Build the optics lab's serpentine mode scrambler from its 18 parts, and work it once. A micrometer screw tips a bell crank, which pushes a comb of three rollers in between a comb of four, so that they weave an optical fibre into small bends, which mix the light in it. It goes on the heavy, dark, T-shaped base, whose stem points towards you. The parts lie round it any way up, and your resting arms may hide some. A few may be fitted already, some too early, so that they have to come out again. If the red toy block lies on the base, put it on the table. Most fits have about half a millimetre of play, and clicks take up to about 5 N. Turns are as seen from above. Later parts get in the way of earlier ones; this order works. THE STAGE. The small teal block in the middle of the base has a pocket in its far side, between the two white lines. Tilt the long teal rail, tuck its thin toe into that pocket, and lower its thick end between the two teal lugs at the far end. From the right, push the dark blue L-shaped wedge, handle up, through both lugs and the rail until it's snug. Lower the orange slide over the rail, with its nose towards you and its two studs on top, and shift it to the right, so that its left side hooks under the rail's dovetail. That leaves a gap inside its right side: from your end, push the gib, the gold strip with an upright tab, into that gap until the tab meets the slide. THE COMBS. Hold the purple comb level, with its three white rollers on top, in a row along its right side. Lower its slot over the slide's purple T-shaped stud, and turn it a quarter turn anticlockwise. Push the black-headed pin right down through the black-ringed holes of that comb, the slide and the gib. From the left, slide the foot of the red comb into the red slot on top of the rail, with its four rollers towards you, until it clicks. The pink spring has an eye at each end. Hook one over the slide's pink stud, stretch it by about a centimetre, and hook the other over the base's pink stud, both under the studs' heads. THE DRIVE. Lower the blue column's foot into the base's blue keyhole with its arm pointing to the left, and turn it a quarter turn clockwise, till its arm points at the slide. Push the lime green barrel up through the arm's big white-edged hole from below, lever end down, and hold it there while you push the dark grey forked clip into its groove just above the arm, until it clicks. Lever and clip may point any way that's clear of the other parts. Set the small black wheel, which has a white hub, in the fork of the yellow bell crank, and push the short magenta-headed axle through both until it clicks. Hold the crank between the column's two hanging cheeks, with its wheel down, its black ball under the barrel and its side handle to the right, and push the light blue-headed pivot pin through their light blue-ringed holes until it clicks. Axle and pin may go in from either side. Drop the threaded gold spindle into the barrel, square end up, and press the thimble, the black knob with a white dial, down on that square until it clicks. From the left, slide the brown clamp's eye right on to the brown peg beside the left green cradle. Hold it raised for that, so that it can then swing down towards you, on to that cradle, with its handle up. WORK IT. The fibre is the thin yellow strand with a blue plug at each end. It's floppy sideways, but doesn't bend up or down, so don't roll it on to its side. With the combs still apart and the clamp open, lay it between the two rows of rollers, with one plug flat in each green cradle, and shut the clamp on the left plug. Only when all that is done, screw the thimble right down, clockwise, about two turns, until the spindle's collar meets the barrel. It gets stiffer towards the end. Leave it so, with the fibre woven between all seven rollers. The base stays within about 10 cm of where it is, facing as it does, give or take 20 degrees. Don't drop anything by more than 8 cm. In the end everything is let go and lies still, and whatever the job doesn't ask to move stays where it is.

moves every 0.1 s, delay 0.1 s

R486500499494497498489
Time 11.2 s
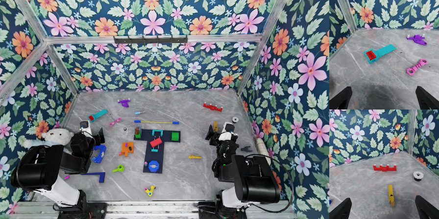C551 R567685372512513598598515486093 L399698378487532594599506511094

R471499497489493497489
R459499497484491495494
R458504498480491494500
R473516497480495494500
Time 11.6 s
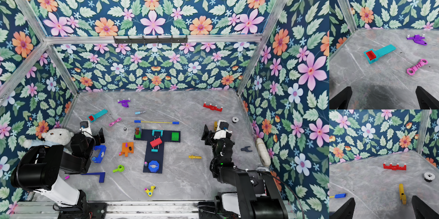C551 R554681371500519598599513497083 L399698378487532594599506511094

R475524494477496492500
R472523492476495491500
R475512495482496493500
R474505494484495493500
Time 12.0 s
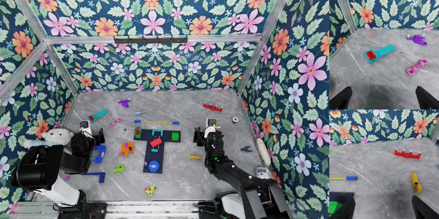C551 R543686370493539592600507504083 L399698378487532594599506511094

R472508491482495492500
R476506492485496493500
R473505493484495494500
R473511492481496493500
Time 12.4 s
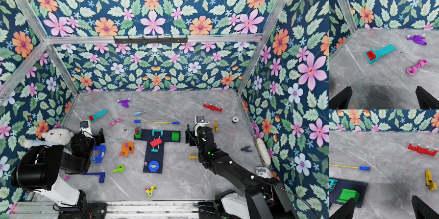C551 R534687369489551585599502512083 L399698378487532594599506511094

R476511492484496494500
R473509492484495493500
R473511490482495492500
R476508493485496494500
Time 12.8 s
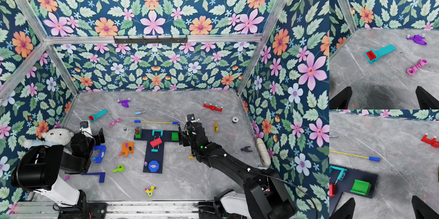C551 R523690367485565574598499520083 L399698378487532594599506511094

R473507492484495494500
R472510489482495493500
R474508491485495494500
R471509489484494494500
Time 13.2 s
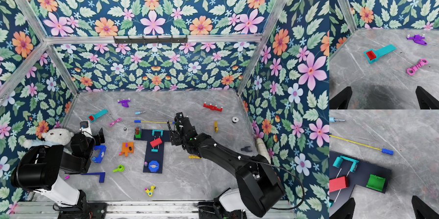C551 R512691367484576563596497528083 L399698378487532594599506511094

R470511487482493493500
R473509489484494495500
R470510487483493495500
R471512484481492494500
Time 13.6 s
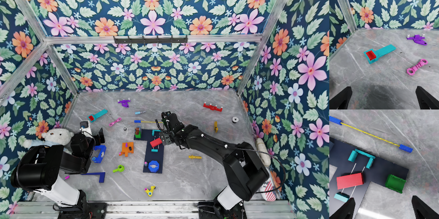C551 R503694365483584551594497535083 L399698378487532594599506511094

R474510487483493494500
R475511486484493494500
R481511484485494494500
R480510486485494494500
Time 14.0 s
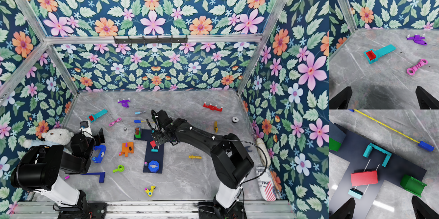C551 R493696364484591538591499542083 L399698378487532594599506511094

R482509486487495495500
R490506488490497496500
R495508489492498496500
R497509491493498496500
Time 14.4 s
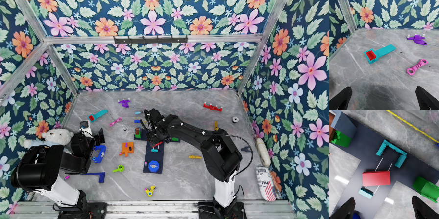C551 R488699363484594529589500546083 L399698378487532594599506511094

R496510494494498497500
R495510494495498497500
R495508495496498498500
R494507496496498498500
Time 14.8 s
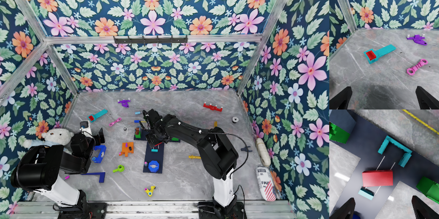C551 R487702362486596526588501547083 L399698378487532594599506511094

R494506496496498498500
R495504496497498498500
R497502495497499498500
R498501495497499498500
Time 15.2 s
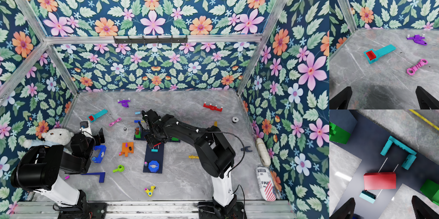C551 R486703362486596525588501547083 L399698378487532594599506511094

R499501495498499498500
R499501495498499498500
R500502495498499498500
R500502496
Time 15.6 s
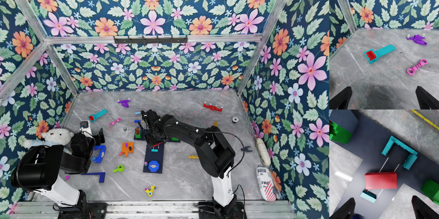C551 R486703362486596524588501548083 L399698378487532594599506511094

R500501497
hold
hold
hold
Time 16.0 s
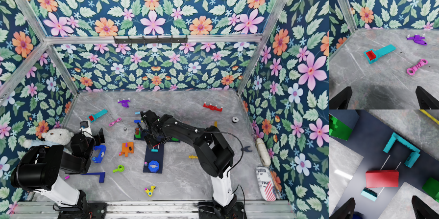C551 R486703361487597523588501548083 L399698378487532594599506511094

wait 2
R498503505
R497507509
R496512509
R498515508
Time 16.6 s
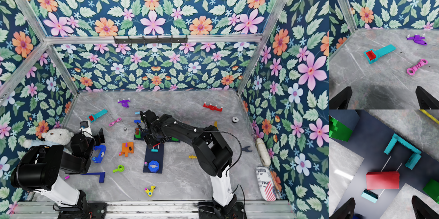C551 R485705362487597522588500548083 L399698378487532594599506511094

R498514508
R499513508
R500514507
R501514506
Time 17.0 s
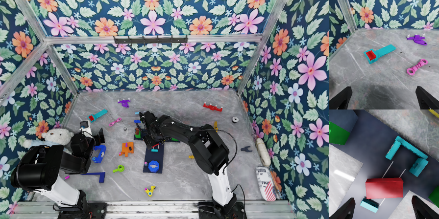C551 R483708363487597522588501548083 L399698378487532594599506511094

R502513504
R503514503
R504515503
R505516502
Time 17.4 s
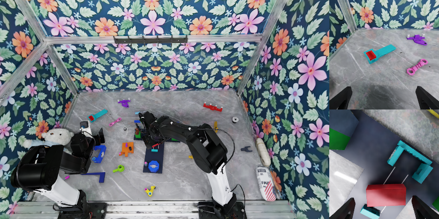C551 R482710365486596523588501548083 L399698378487532594599506511094

R506514501
R506511500
R506508500
R506508500
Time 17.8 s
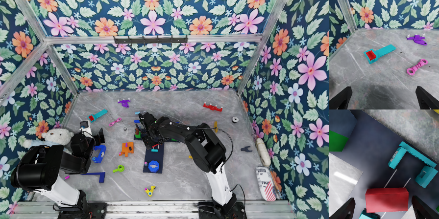C551 R482712365486596523588501548083 L399698378487532594599506511094

R506506500
R504504501
R502501501
hold
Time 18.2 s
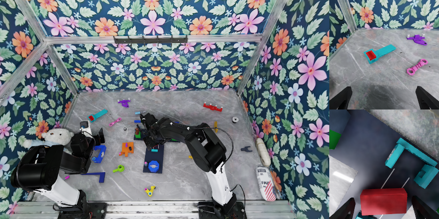C551 R484713365487596523588501548083 L399698378487532594599506511094

hold
hold
R500501499499500500468
R500501499499500500468
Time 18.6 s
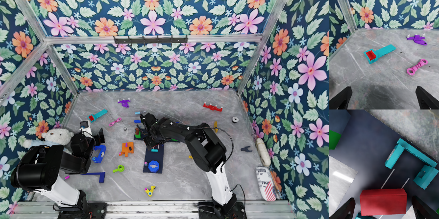C551 R483713365486596523587501548067 L399698378487532594599506511094

R501501499500500500483
R501500500500500500492
R501500500500500500492
R501500499500500500492
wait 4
R501489499
R502478499
R514462499
R526446500
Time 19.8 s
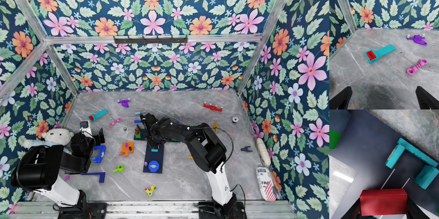C551 R485713364488597521587501549059 L399698378487532594599506511094

R541436502
R550433503503500502490
R550448499
R548465494
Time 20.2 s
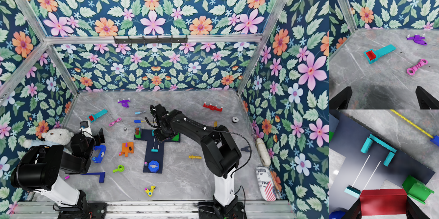C551 R500696367487596524589501546059 L399698378487532594599506511094

R543477491498496499490
R527483492498496499490
R527483495500496500490
R530484496502496501490
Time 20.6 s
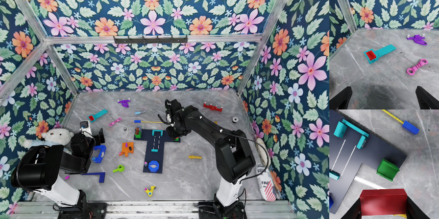C551 R513694365490597520589500546059 L399698378487532594599506511094

R538484495502496501490
R529482499503498502490
R526486500503497502490
R528493499503496502490
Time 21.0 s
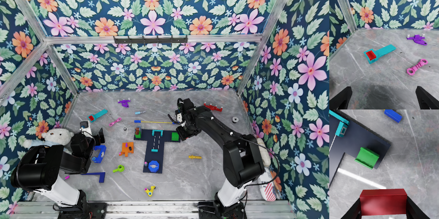C551 R525693364490598519589500546059 L399698378487532594599506511094

R534497497502496501490
R526493501504497501490
R523495504505496502490
R523499505505496502490
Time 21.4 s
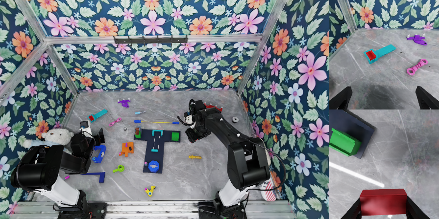C551 R536696362491598517589500546059 L399698378487532594599506511094

R530505504505496502490
R523500505505497502490
R520502506506496502490
R519505508507496502490
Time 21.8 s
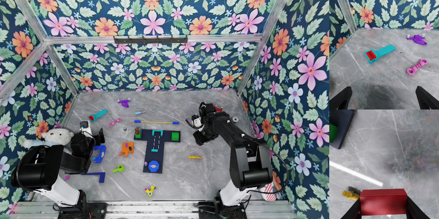C551 R546702361490598515589501546059 L399698378487532594599506511094

R523509507506496502490
R519505507506497501490
R511505509506496501490
R505507510505496501490
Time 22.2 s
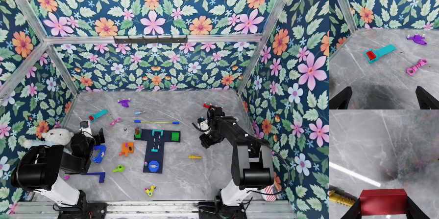C551 R554707360490598517588501547059 L399698378487532594599506511094

R504509508504497501490
R505510508503498501490
R503507507503499501490
R500505507503499502490
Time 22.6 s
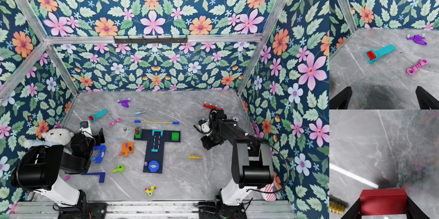C551 R556712360490598518587500549059 L399698378487532594599506511094

R498504507503499502490
R498504507
R498505506
R498505506
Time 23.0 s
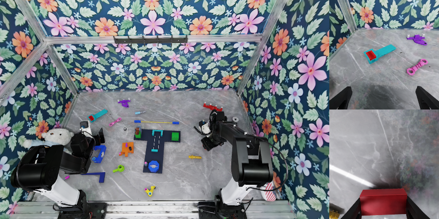C551 R556714361489598519587500549059 L399698378487532594599506511094

R497504506
R497501506
R497498506
R497497505
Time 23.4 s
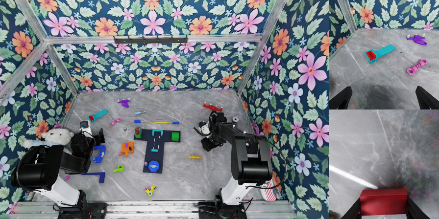C551 R556716361489597520587500549059 L399698378487532594599506511094

R497497504
R498497503
R498497503
R499497503
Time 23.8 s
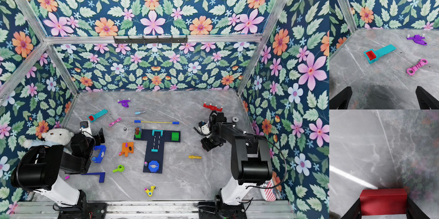C551 R556716361488597520587500549059 L399698378487532594599506511094

R499497503
R500497503
R500498503
R500498503
R500499502
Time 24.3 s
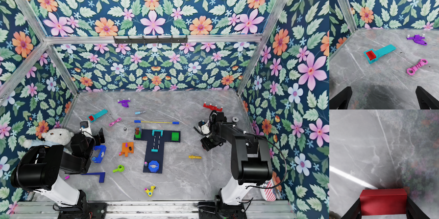C551 R555715362488597520587500549059 L399698378487532594599506511094

hold
hold
hold
hold
R500500500500500500524 L500500500500500500469
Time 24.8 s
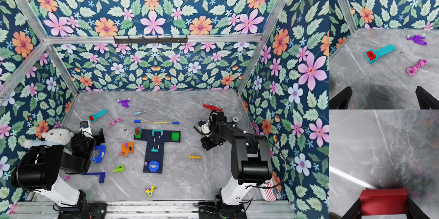C551 R555715362488597521587500549059 L399698378487532594599506511094

R500500500500500500524 L500500500500500500469
R500500500500500500516 L500500500500500500483
hold
hold
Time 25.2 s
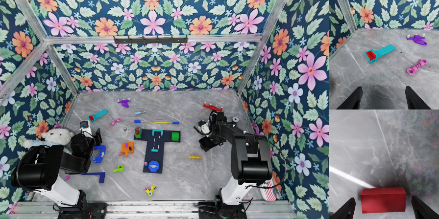C551 R555715362488597521587500549082 L399698378487532594599506511063

hold
R501492498 L498491509496502503500
R502483496 L496481518493503505500
R503470492500502501500 L494474528489506508500
R504458487501503502500 L493477531485509510500
R505460487502504502500 L494496520483508509500
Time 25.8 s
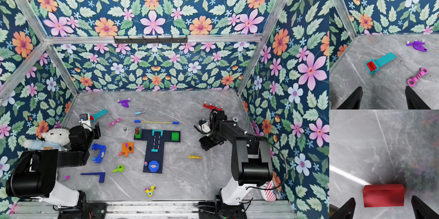C551 R556710362488597521587501549082 L397687388488534593599512508063

R504461481503508504500 L495510514479509509500
R502464475502512506500 L495513513478511509500
R502469474502513507500 L495509514481510508500
R501468471502516509500 L493505517481512508500
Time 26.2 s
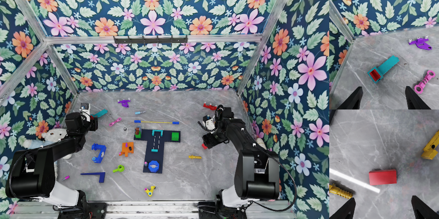C551 R557697358486595528591501542082 L395685395491547588598522498063

R500471467502518510500 L493507516479513508500
R499481470500516509500 L494508511482511506500
R499480468500517510500 L493509510481513505500
R499479467501519511500 L493511508479515505500
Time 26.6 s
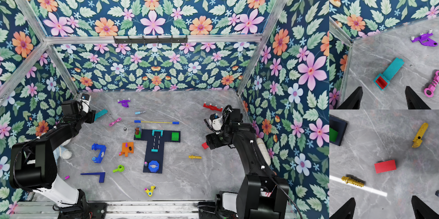C551 R557687352483592535595506529082 L392683402496558581595528485063

R499485472500515509500 L494510507483513503500
R498482471501516510500 L493510505483514503500
R499482470501517511500 L494513502481517502500
R500482470501519511500 L490514505480520501500
